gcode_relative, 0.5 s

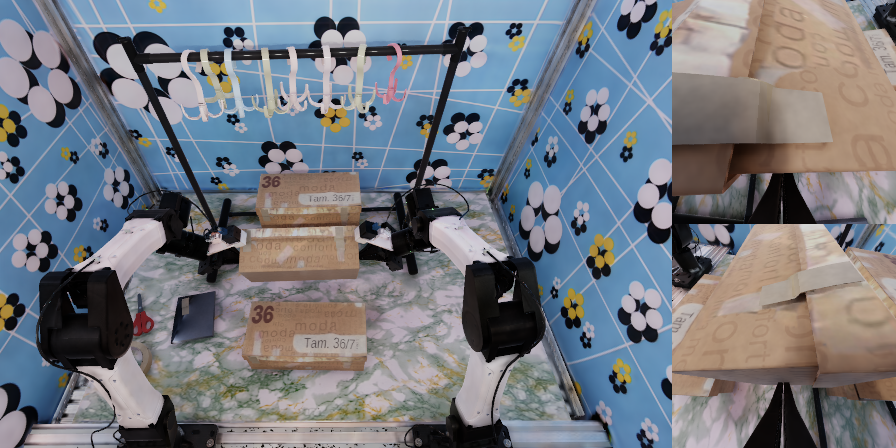R 374 -109 161, 5 82 -56, 99 3 14, 0. L 367 187 159, 14 -75 -64, -99 -5 -15, 0. Camera -118 -51 879, 64 1 -77, 0 -100 -1

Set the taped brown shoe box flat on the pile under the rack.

T1 G91 G1 X10.3 Y-8.2 Z47.4 A-0.5 B-11.5 C-1.8 S0.0
T2 G91 G1 X7.9 Y7.5 Z46.1 A2.3 B-11.9 C1.5 S0.0
